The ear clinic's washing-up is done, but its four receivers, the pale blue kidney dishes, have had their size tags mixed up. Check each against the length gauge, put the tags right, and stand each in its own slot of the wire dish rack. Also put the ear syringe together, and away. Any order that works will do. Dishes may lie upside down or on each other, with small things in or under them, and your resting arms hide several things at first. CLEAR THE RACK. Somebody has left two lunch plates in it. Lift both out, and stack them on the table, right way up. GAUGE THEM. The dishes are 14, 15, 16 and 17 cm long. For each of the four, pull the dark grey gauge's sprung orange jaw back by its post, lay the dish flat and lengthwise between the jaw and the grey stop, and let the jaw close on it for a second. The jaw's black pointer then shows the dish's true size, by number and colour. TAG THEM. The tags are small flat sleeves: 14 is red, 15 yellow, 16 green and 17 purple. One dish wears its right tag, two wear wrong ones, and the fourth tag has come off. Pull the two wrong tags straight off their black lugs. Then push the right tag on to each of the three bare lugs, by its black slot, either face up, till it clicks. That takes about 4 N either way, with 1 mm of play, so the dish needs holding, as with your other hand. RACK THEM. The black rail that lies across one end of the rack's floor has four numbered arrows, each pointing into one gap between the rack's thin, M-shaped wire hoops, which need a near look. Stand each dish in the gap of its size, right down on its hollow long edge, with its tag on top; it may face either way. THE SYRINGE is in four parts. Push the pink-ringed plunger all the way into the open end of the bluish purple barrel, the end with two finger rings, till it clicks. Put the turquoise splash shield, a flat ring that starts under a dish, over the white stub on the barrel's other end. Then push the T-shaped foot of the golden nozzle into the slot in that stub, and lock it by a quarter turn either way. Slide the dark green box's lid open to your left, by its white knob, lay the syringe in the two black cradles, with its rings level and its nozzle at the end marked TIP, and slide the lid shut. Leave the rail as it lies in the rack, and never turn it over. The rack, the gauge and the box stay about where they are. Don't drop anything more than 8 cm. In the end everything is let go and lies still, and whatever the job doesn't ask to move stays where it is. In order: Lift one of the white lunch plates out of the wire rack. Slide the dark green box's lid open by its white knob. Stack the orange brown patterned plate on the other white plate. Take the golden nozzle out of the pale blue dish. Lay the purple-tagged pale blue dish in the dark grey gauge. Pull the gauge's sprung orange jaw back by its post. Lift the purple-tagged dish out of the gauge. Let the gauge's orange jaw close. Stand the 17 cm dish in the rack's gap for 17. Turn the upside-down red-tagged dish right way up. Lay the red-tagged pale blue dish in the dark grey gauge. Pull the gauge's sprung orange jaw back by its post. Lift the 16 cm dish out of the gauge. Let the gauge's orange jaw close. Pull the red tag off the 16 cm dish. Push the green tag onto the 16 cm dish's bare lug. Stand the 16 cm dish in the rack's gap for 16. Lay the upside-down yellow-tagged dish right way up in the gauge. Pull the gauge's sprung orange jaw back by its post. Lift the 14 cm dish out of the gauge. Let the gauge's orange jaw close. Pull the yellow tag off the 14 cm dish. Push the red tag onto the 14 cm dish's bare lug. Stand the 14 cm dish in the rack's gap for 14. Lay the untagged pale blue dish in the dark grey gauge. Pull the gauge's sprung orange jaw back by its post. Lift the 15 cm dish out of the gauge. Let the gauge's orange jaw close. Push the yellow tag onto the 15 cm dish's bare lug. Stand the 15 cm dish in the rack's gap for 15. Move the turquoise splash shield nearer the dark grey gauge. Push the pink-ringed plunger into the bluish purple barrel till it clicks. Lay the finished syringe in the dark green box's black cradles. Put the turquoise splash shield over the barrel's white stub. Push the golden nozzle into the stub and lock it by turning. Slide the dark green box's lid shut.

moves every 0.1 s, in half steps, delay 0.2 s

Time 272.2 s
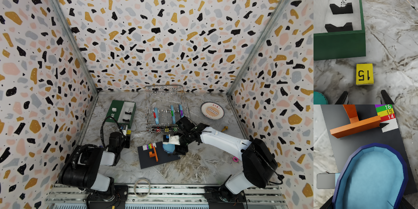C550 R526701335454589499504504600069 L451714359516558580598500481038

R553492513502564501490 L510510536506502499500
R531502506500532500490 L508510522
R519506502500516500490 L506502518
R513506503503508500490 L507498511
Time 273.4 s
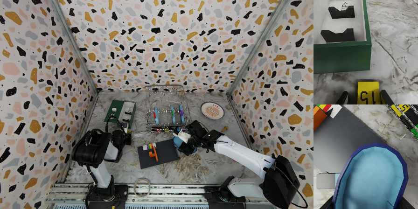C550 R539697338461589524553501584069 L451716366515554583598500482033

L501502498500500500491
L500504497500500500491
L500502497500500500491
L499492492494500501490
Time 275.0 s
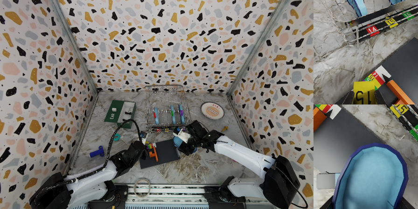C550 R539697338461589524554501584069 L487696334536561571590498456024

L617474418509508482490
L608480452509508482490
L605474488510508477490
L575472528508502483490
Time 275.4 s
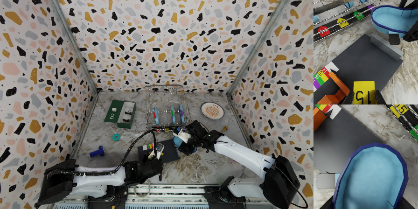C550 R539697338461589524554501584069 L508694317548559565582497443024

L553474539507502491490
L528476532505500494490
L514478521504500495490
L508482509
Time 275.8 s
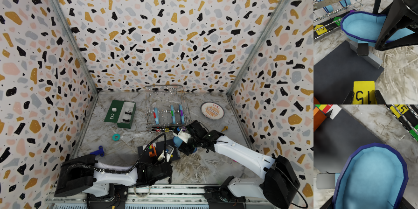C550 R539697338461589524554501584069 L519695318552556565580495440024

L507484508
L505484509
L505484509
L505484509
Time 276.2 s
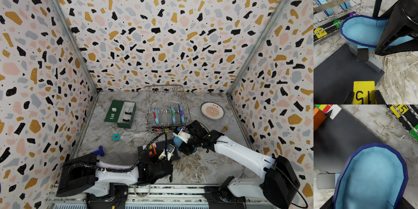C550 R539697338461589524554501584069 L520694318552555565580496440024

L504488505
L503492502
L500496500
hold
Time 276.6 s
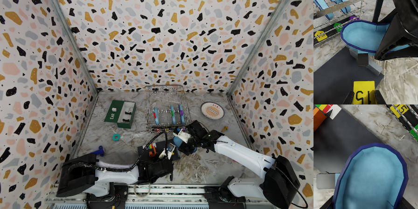C550 R539697338461589524554501584069 L521693319553554565580495440024

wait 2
R496502495
R493504492500502500490
R490504487
R490504487
R487502487
R487500487502500501490
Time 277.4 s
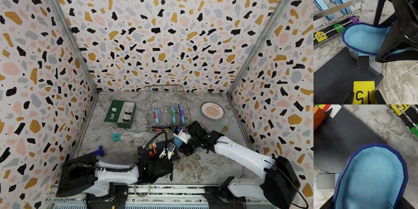C550 R539698337461589524554501584069 L521692319553554565580495440024

R489500494
R493498499
R494498501
R494498501
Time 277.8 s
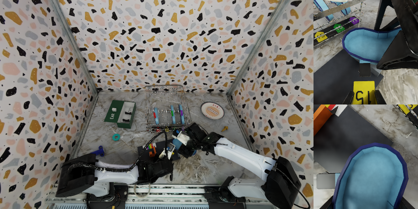C550 R538698335461589523554502584069 L521692319553554565580495440024

R496498502
R496500502
R496500502
R496500502
R496498502
hold
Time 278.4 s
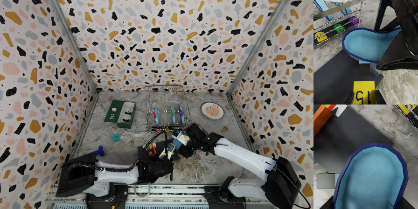C550 R538698335461589524554501584069 L521692319553554565580495440024

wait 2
R498500499
R497498498
R496498495
R496496495
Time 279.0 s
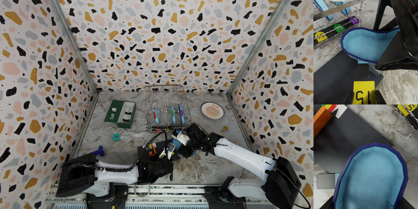C550 R537698335461589524554501584069 L521692319553554565580495440024

R498496496
R500496497
hold
hold
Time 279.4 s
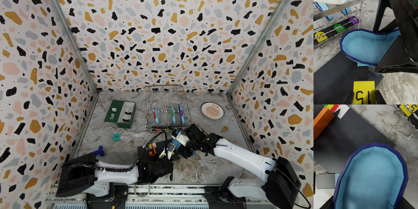C550 R536698334461589524554501584069 L521692319553554565580495440024

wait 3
R503498500
R504496498
R503496500
R502496501
hold
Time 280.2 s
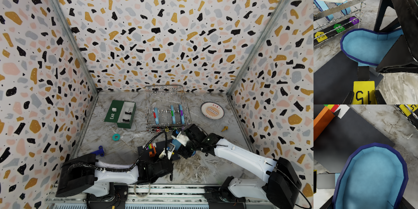C550 R537697334461589524554501584069 L521692319553554565580495440024

hold
R500498503
R500496503
R499496502
R499496502
R496496502
R498496503
R496496502
R498498503
hold
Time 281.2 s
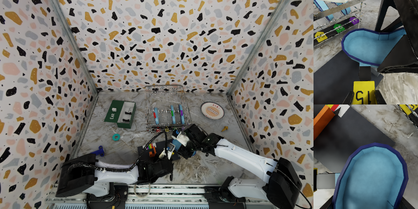C550 R537697334461589524554501584069 L521692319553554565580495440024

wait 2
R495500496
R493500492
R491500488
R489500484
R493500489
R495500491
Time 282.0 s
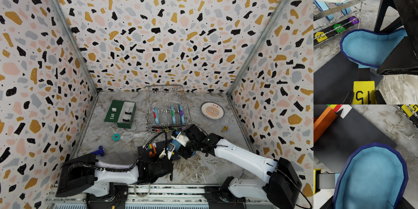C550 R536697333461589524553501584069 L521692319553554565580495440024

R498502496
hold
hold
L508492509504504495490
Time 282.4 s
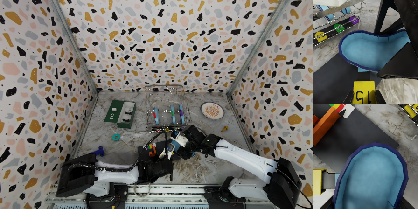C550 R535697332461589524553501585069 L521692319553554565580495440024

L515484519507506491490
L525474527511508486490
R501502496 L534464534516510482490
R499504492 L539456541519510479490
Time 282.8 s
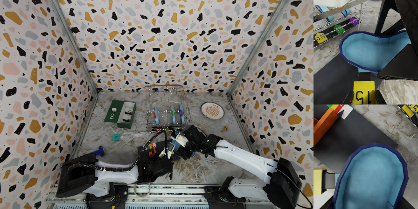C550 R535696333461589525555500583069 L521692321554553565579495439024

R497506488494496501490 L544450544520510475490
R495508484492494501490 L537456544517506475490
R496508482492492501490 L530462543514502478490
R493508477490490503490 L525462537513500480490
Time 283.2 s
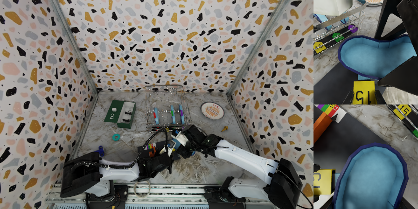C550 R536695335463588530558497582069 L523692325558549565576496435024

R488508473489490504490 L521460532512498481490
R485508471488488503490 L511470519507494488490
R483508469486488505490 L504480508502490491490
R483508469486488505490 L491494495494486501490
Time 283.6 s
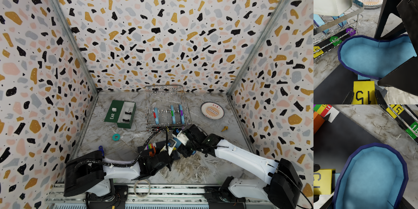C550 R538695336465588532559495580069 L524692326560548564575495434024

R483508469488488506490 L478510480489480511490
R484506475491488505490 L483504479490484510490
R490502487495492504490 L492498484492486507490
R494500498 L495496496496490505490
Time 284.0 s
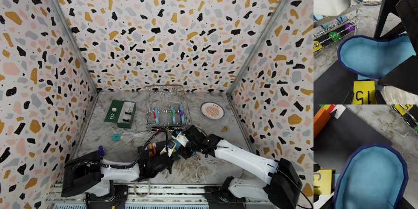C550 R537696333463589527557499582069 L523693323558551563576494435024

R496498505 L498496503498490503490
R498496509 L497494508500492503490
R498496509 L498494509502492501490
R498496509 L498494509503494502490
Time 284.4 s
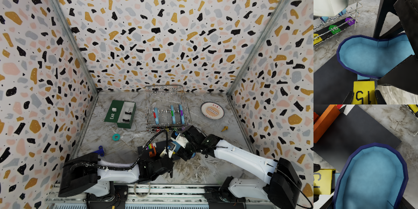C550 R536697331462590522554502584069 L522693320556554563577493437024

R500496510 L498494509503494502490
R501496508 L498494509502494501490
R501498508 L499496507
R502498507 L501496506
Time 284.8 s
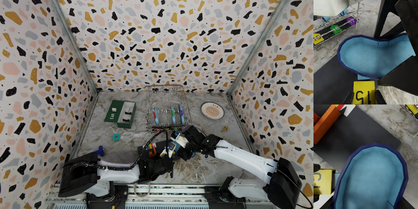C550 R535697331461589523554502584069 L522693321555554564578494438024

R504500505 L502498504
R505500504 L503498502
R505500504 L503498502
R504500501 L503498502
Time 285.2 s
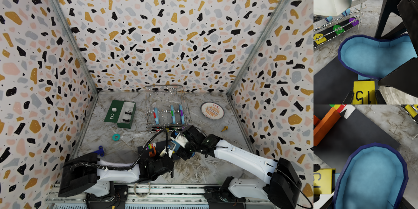C550 R535697332460589524554502584069 L522692321553554565579494439024

R504500501 L504500501
R504500501
hold
hold
hold
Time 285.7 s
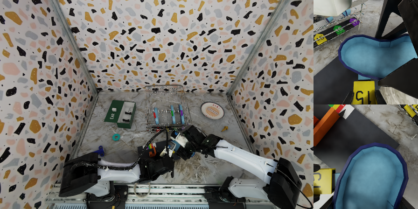C550 R535697332461589524554501584069 L522692322553554565580495440024

L503498500500502500514
L503498500500502500512
L501498498500502500509
R504498508
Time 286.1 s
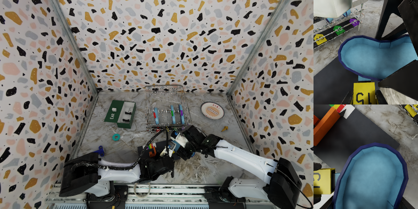C550 R535697331460589523553502584069 L522692322553554566580495440031

R504498508
R504498508
R504500508 L495496491
R502498507 L488494486
R502500507 L471486472498500503500
R504500505 L456480458498498506500
R504498505 L452488458498498509500
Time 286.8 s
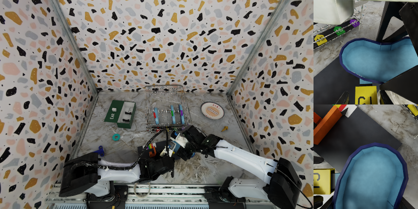C550 R535697331460589523553502585069 L522691322553553566580494440036

R502498507 L454506462496498515500
R512492507494498508490 L459516468498510532500
R524486508483492515490 L464512465503524545500
R534454506460480545490 L461484449509554573500
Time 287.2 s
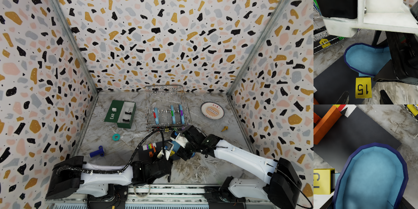C550 R535697331461589523553502585069 L520684318556550566580491440036

R533424500444468573490 L457460431514582599500
R500394490431464601490 L454452432518610610500
R462382473427460620490 L445466437517626615500
R416388458431466618490 L448480452520636604500
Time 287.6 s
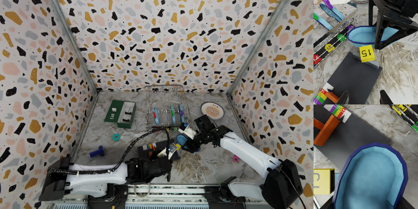C550 R543691338443582509551526582069 L517674313555559559564515425036

R391390458436476612490 L457476464522642588500
R406426468457490575490 L471468469524648567495
R431466482474498543490 L479462471525652552495
R464492487481500521490 L485464493531650532500
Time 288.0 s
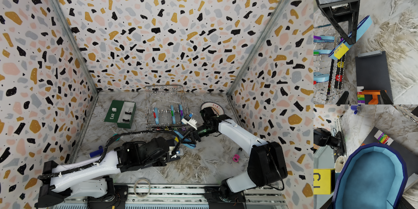C550 R533681337414549483523565573069 L514661314555573542513542410036

R483494489486500515490 L490466513533650516500
R492488491490498513490 L488484531520604510500
R497492485491496511490 L492494537505560506500
R498494480491496511490 L497506500495536504500
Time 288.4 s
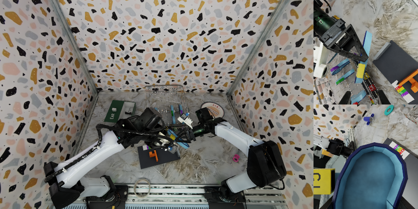C550 R524677336408535481514573567069 L512649326561576521450558435032

R498494480491496511490 L498510473488524503500
R498496483493496509490 L496514459485518503500
R499492489495496506490 L498514460483514502500
R501492493 L498514463483512502500
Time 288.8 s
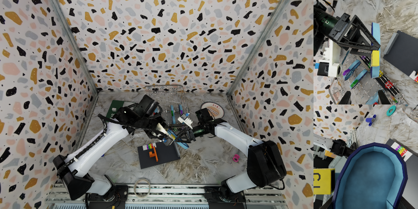C550 R524677335407532480512575565069 L512647334562576517440561448032

R501496496 L498514463483510502500
L497512468485508503500
L498510476488504503500
L499508484492502501500
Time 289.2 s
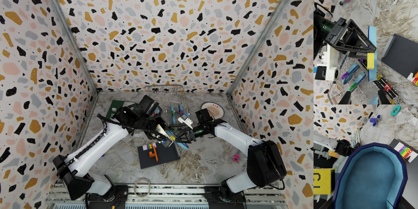C550 R523676334407529478509576564069 L512648331563577513438559449032

L501504493
hold
hold
hold
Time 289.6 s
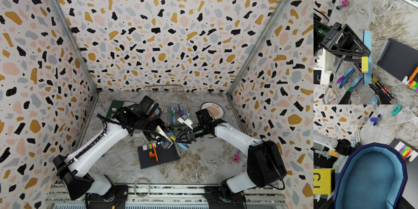C550 R524676334407529478509576564069 L511648329563578509437557447032

hold
hold
L499504502
hold
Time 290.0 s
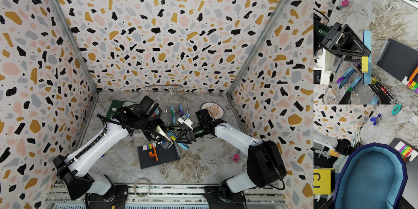C550 R524676334407529478509576564069 L511648329563578509437557447032

hold
hold
hold
hold
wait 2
